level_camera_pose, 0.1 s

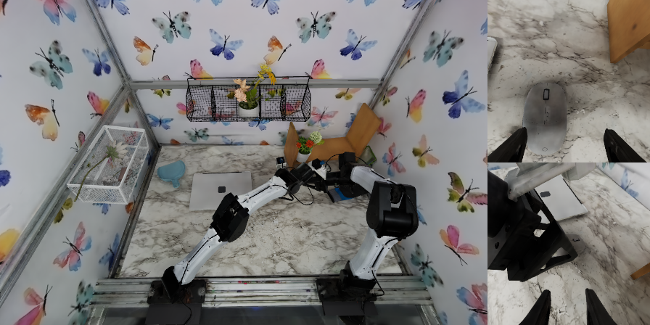R 276 755 527, -83 49 26, 31 2 95, 34. L 174 790 542, -2 77 63, 98 -11 16, 75. Camera 884, 0 77 64, 100 0 0
R569689382417549526531502595034 L544698386498577563598489516075

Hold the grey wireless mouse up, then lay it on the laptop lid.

R568689381417549526531502595034 L541702384489579561598501517076
